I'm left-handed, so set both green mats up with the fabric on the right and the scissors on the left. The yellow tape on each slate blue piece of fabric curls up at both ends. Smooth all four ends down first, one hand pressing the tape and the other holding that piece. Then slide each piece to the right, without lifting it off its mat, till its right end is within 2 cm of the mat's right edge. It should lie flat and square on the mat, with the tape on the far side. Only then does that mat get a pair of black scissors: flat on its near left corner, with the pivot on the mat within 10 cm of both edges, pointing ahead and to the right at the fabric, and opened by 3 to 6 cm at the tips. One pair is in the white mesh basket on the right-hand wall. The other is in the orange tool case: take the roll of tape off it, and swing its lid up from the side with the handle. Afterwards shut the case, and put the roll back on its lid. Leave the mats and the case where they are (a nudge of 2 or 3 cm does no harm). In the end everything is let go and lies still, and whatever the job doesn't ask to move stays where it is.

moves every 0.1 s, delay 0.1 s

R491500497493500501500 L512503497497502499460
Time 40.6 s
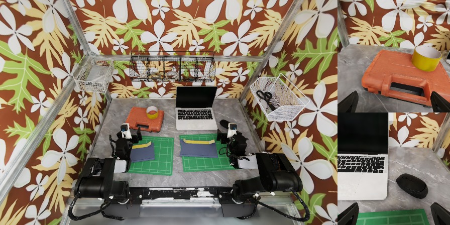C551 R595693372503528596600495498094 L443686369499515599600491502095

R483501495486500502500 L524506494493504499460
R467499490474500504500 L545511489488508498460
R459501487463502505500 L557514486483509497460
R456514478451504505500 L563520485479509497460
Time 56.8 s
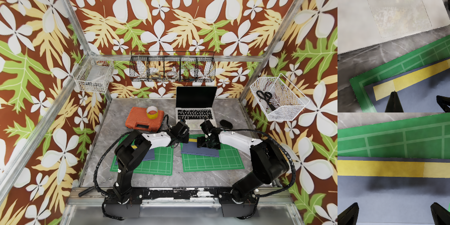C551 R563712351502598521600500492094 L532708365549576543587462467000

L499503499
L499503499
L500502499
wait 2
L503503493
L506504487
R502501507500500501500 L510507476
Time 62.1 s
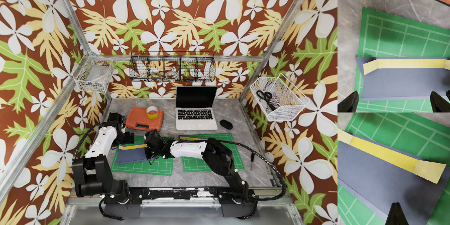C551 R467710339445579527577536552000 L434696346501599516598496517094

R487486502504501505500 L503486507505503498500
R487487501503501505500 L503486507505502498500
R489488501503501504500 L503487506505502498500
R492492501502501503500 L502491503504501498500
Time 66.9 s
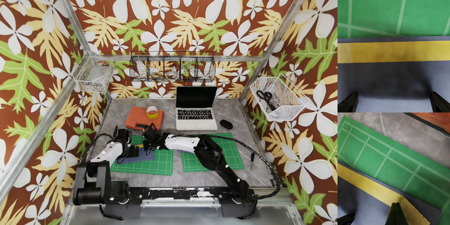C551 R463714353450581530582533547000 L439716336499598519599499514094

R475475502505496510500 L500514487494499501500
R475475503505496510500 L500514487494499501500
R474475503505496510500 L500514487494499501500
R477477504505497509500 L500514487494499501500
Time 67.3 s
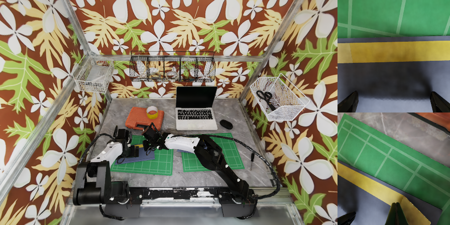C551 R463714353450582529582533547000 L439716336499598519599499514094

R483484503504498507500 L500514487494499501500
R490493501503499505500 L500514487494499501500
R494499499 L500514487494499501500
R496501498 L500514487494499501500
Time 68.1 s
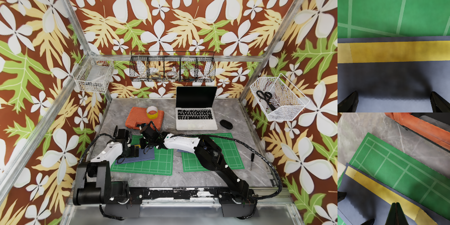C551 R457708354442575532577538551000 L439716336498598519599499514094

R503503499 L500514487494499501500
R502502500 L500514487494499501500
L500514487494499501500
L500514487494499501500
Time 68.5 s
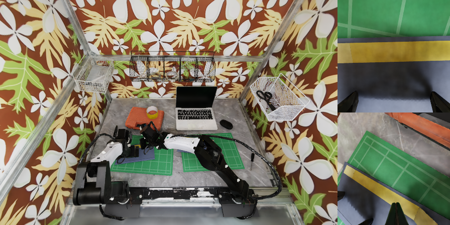C551 R457708354442575532577538551000 L439716336498598519599499514094

L500514487494499501500
L500514487494499501500
L500514487494499501500
R509505501 L500514487494499501500
R516510503 L500514487494499501500
R521511505 L500514487494499501500
R518498508 L500514487494499501500
R519493511502500503500 L500514487494499501500
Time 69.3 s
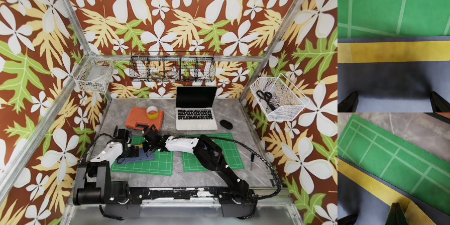C551 R461716352444577529577537551000 L439716336498598519599499514094

R523496511 L500514487494499501500
R523499511 L500514487494499501500
R524502511 L500514487493499501500
R520506510501502497500 L500514487494499501500
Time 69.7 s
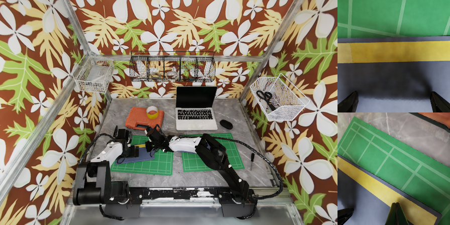C551 R465715353440574529575540552000 L439716336498598519599499514094

R516510507500501497500 L500514487494499501500
R514510505500501496500 L500514487494499501500
R514510505500502496500 L500514487494499501500
R514509504499502495500 L500514487493499501500
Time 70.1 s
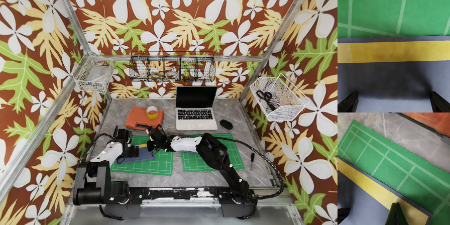C551 R466716354438573530574541553000 L439716336498598519599499514094

R514509504499502495500 L500514487494499501500
R514505504499502495500 L500514487494499501500
R514500504499502495500 L500514487494499501500
R515491504499502495500 L500514487494499501500
R515482504499502495500 L500514487494499501500
R515478503499502495500 L500514487494499501500
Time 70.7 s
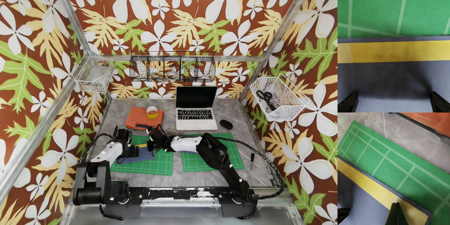C551 R466715354439573530575541553000 L439716336498598519599499514094

R512473505500502496500 L500514487493499501500
R507473506 L500514487493499501500
R503473509 L500514487494499501500
R501473510503502502500 L500514487494498501500
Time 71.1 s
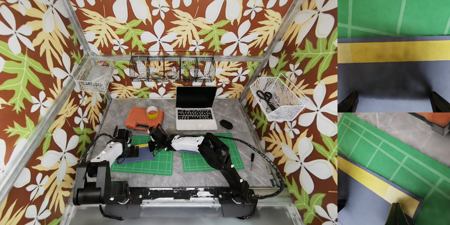C551 R470716352444578527577538551000 L439716336498598519599499514094

R500473510504501503500 L500514487494499501500
R500473511504501503500 L500514487493499501500
R500473510504501503500 L500514487494499501500
R499474510504502503500 L500514487494499501500
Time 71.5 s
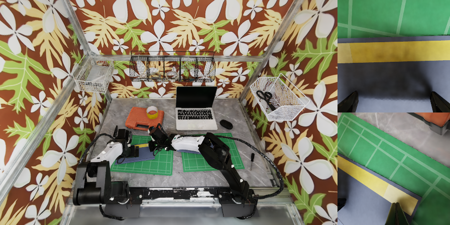C551 R470715353444578527577537551000 L439716336498598519599499514094

R497480508503501503500 L500514487493499501500
R498491504 L500514487494499501500
L500514487494499501500
R502506499 L500514487494499501500
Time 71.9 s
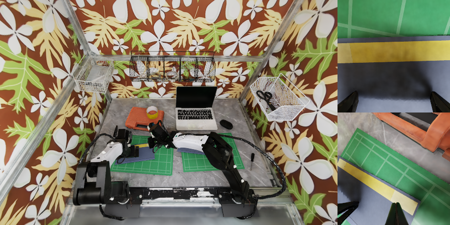C551 R469707355442575531577538552000 L439716336498598519599499514094

R501506499 L500514487494499501500
R501506498 L500514487494499501500
R501506498 L500514487494499501500
R501506499 L500514487494499501500
R501505498 L500514487493499501500
R501505498 L500514487494499501500
R501505499 L500514487494499501500
R501505498 L500514487493499501500
R501505498 L500514487494499501500
R501505499 L500514487494499501500
R501505499 L500514487494498501500
R500504499 L500514487494499501500
R500504499 L500514487493499501500
R500503499 L500514487494498501500
R500503499 L500514487494499501500
R513498499499502498540 L500514487493498501500
R525493498498504496540 L500514487493498501500
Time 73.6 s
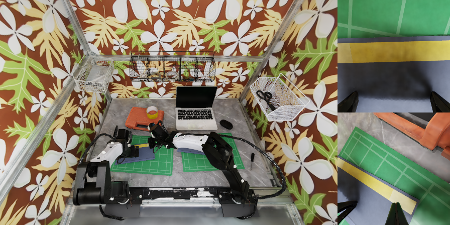C551 R470708355442576531577538552000 L439716336498598519599499514094

R547485498496508494540 L507513489494500500500
R562469501496511494540 L513511490495500499500
R575461503496516493540 L519511493495501498500
R581466503496518491530 L524510495496502498500
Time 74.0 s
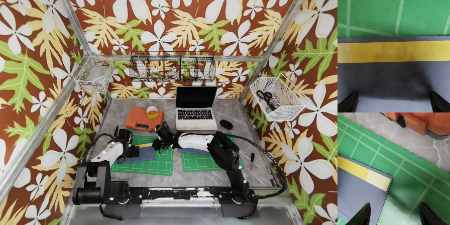C551 R485710353452583529583533544072 L440717336497598519599500513094

R585480499494520487513 L528510498495503498500
R588493495491520485505 L530510500495504498500
R589497493490520484500 L531510502495504498500
R590496493490520484500 L530510502495504498500
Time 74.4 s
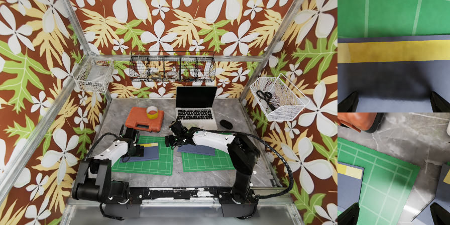C551 R510705354467589531593525526093 L447716338498598519600500507094

R589493492491520484500 L531510503496504498500
R589493491491520483500 L531510503496504499500
R586498490492518484500 L531511504496504499500
R582502489493516485500 L531511504496504499500
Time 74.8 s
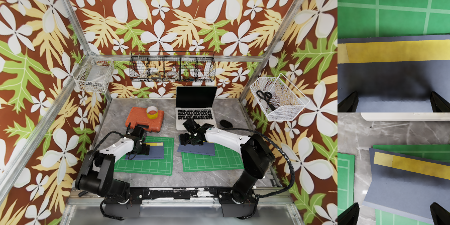C551 R537705354488596526599512504093 L456717341500598519600500500094

R568512489496511490500 L530511505496504499500
R553518490499507494500 L530511504497504499500
R535521494501502497500 L526511502497503500500
R521520501503500498500 L521511500497502500500
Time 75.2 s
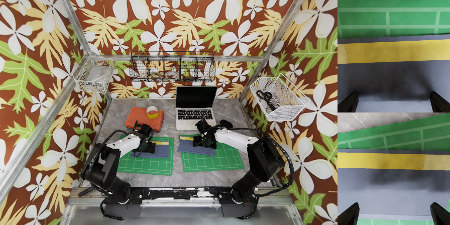C551 R557710351501598520599501490093 L463717344501598519600500494094

R510515503502498499500 L514511498496501500500
R505514500499498498500 L508511496496500500500
R505512495496499497500 L505511495496500500500
R506515491494499497500 L504511494496499500500
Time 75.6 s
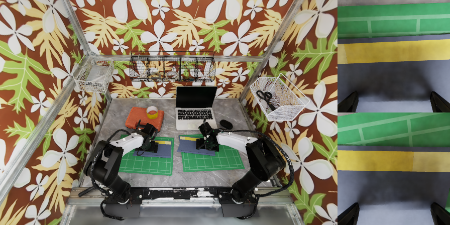C551 R562716349502598519599500490093 L468717346501598519600500492094

R506514491494499497500 L504505495496499500500
R506514491494499497500 L504499496496499500500
R506514491495499497500 L504487498497499500500
R506514491495499497500 L503475501
R506514491495499497500 L502471502500499501500
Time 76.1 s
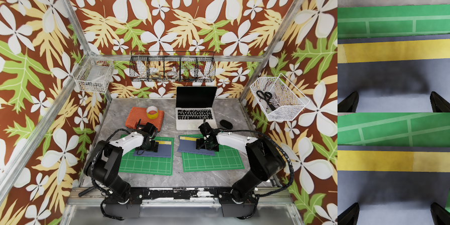C551 R562716349502598519599500490093 L468714346502598518600499492094

R506514491495499497500 L500471501502499501500
R506514491495499497500 L499480497
R506514491495499497500 L498487496500499503500
R506514491495499497500 L498494497499499503500
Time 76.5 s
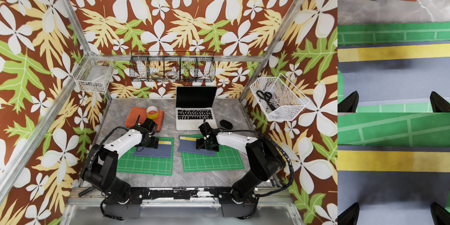C551 R562716349502598519599500490093 L469706348504598521600498492094

R506514491495499497500 L499497498499499503500
R506514491495499497500 L499498499
R506514491495499497500 L499498500
R506514491495499497500
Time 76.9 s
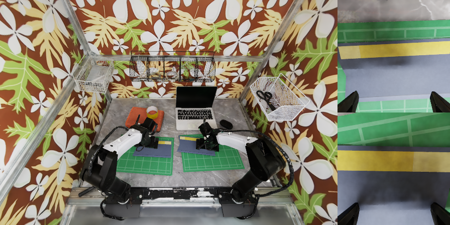C551 R562716349502598519599500490093 L469705348503598519600499492094

R506514491495499497500
R506514491495499497500
R506514491495499497500
R506514491495499497500
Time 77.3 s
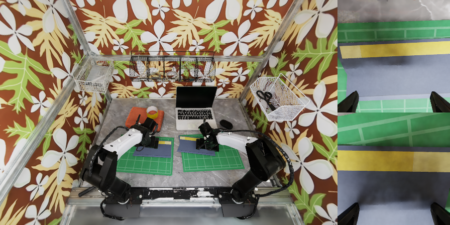C551 R562716349502598519599500490093 L469704348502598520600500492094

R506514491495499497500
R506514491495499497500
R506514491495499497500
R506514491495499497500
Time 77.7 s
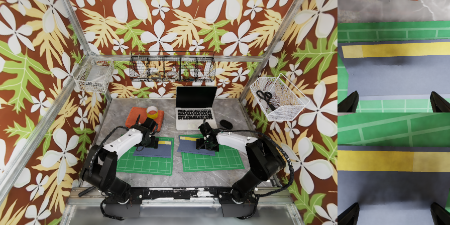C551 R562716349502598519599500490093 L469704348501598520600501493094

R512514489494500496500
R519514487494500495500
R526514486494500495500
R532514485494500494500
R538514486494499494500
R540514485493497494500
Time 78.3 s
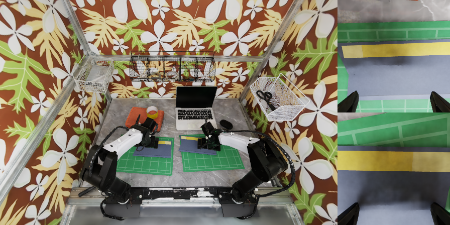C551 R565716350502598521600501490093 L469704348501598520600501493094

R542514484492496495500
R542514483491495496500
R541514482490494496500
R539514481490494496500
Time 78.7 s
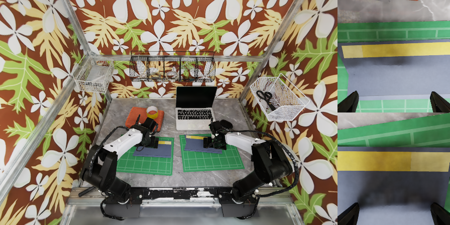C551 R576716353502597524600500492093 L469704348501598520600501493094

R538514481490493497500
R537513480490493497500
R537513480490493497500
R535513479490493497500
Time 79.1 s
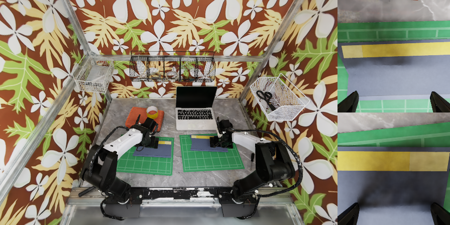C551 R586716355501597524600500497093 L469704348501598520600501493094

R534513480490493498500
R534513480490493498500
R529513480490493498500
R523513481490494498500
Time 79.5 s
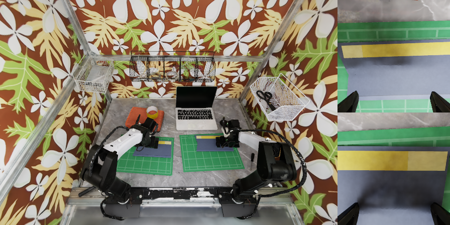C551 R596716356500597524600500502093 L469704348501598520600501493094

R514513481489496498500
R510513480489498498500
R507513480490499498500
R506513479490500498500
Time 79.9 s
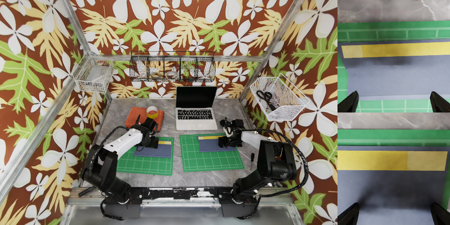C551 R599716356499597524600500506093 L469704348501598520600501493094

R506507481490500498500
R505501482490500498500
R504488485491500498500
R503475489493500499500
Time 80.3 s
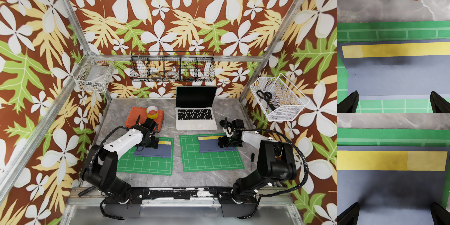C551 R599716355499598522600500507093 L469704348501598520600501493094

R501467496497500500500
R500462504503500501500
R500467503504500501500
R500474501503500501500
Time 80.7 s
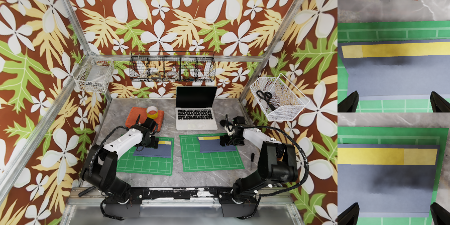C551 R600710355499598519600499507093 L469704348501598520600501493094

R500482500
R499485500
R499486501
R499487502
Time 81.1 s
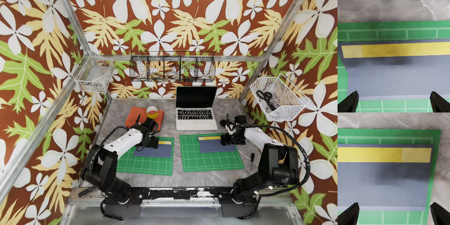C551 R600708354499598519600499507093 L469704348501598520600501493094

R499486503503499501500
R499486504503499501500
R499488504503499501500
R499493502
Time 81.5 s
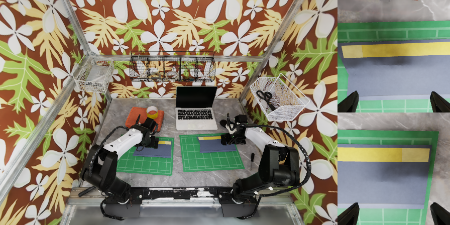C551 R600705355499598520600499507093 L469704348501598520600501493094

hold
hold
hold
hold
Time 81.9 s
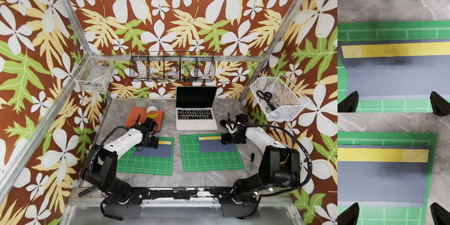C551 R600704355498598521600500508093 L469704348501598520600501493094

hold
R502488506502501499460
R503476511505501498460
R506454520509502495466
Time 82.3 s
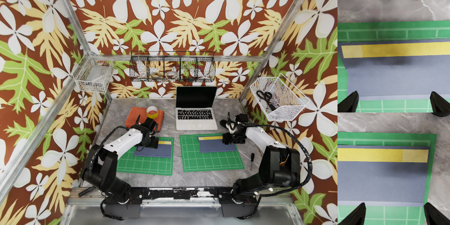C551 R600703356498598521600500508066 L469704348501598520600501493094

R508439525511502493487
R509429527512503492493
R510429526511503491500
R509433522510504491500
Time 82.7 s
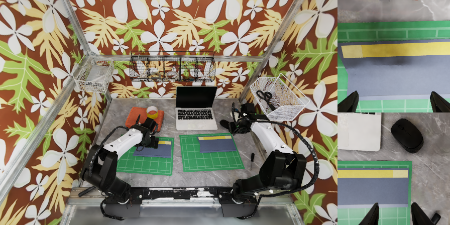C551 R602685365502594535600495507043 L469704348501598520600501493094

R508435522509504491500
R509436524509504491500
R511436528508504491500
R517443529507504492500
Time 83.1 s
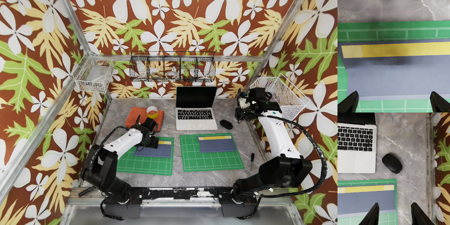C551 R605655376511585552599486502043 L469704348501598520600501493094

R522449529507504492500
R533465526505503493500
R543476525503503493500
R554489524501503494500
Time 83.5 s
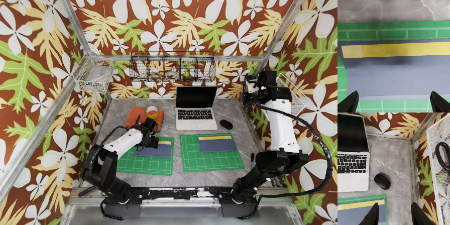C551 R612635386518576562598479497043 L469704348501598520600501493094

R557496524501501496500
R558505521
R557510519
R546513516499496499500
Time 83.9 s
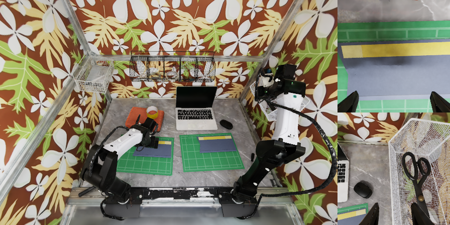C551 R632631392525573564596475491043 L469704348501598520600501493094

R536515514498496500500
R522514511498496500500
R516510511500496500500
R508510508499497501500
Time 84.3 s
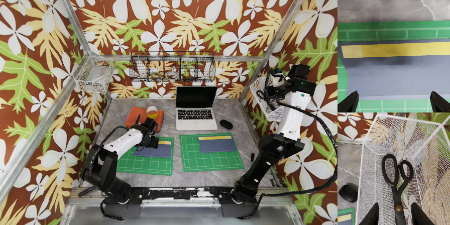C551 R645633394525573564596474492043 L469704348501598520600501493094

R504509508
R502509509
R502510508
R502510508
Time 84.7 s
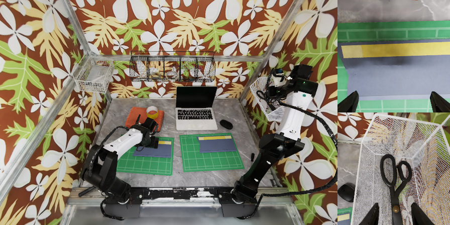C551 R646633394524573564596474494043 L469704348501598520600501493094

R502509508
R502509507
R501505505
R501501503
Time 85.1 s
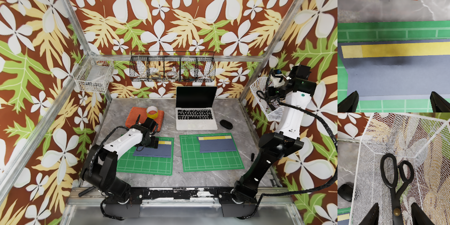C551 R646635395523574563597475494043 L469704348501598520600501493094

R500500503
R500500502
hold
hold
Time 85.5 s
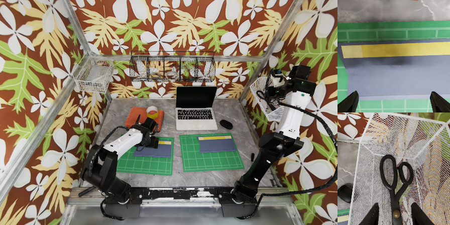C551 R646635396523574564597475494043 L469704348501598520600501493094

hold
hold
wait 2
R502505499499501501500
R505511498497502501500
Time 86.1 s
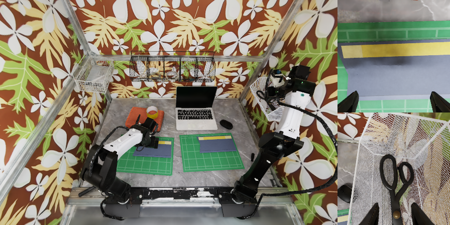C551 R646635396523574563597475494043 L469704348501598520600501493094

R509520497494503503500
R514524496493505504500
R515528496491506504500
R514529495490506505500
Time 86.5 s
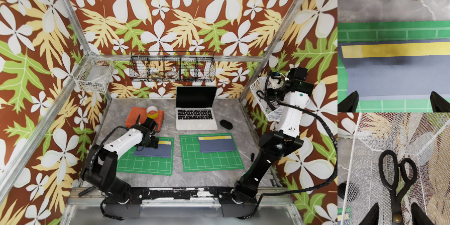C551 R648641396522577560597477494042 L469704348501598520600501493094

R510524495491505504500
R507520494492504503500
R505515493493503503500
R505512493494503502500
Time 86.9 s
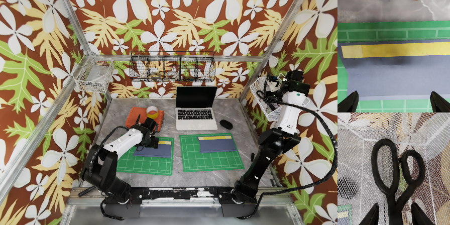C551 R650649397520583553598481494042 L469704348501598520600501493094

R504507494496503501500
R503506492496503501500
R503503492497503501500
R503503493497503501500
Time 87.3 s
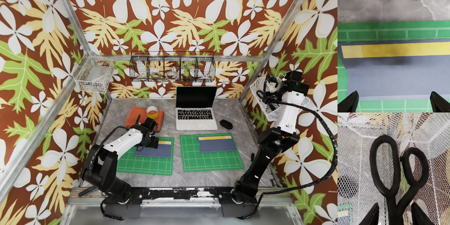C551 R651651397519584551598481494042 L469704348501598520600501493094

R503503493497503501500
R504503493497503500500
R504502494498502500500
R503502496
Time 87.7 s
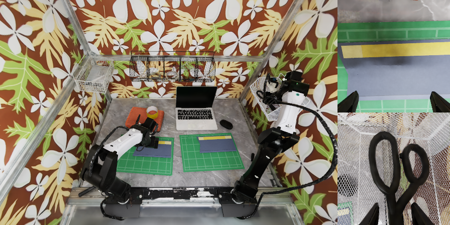C551 R651651396519585550598482493042 L469704348501598520600501493094

R502502497
R502502497
R501502497
R501502498
R501502498
R501502498
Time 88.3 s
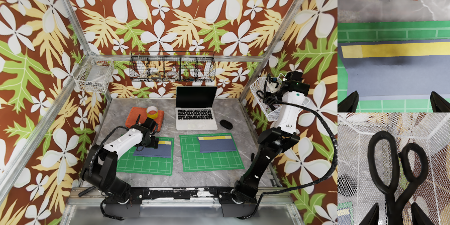C551 R651651396519585550598482493042 L469704348501598520600501493094

R501502498
R501502498499501500460
R501502498499501500460
R501503498499500500475
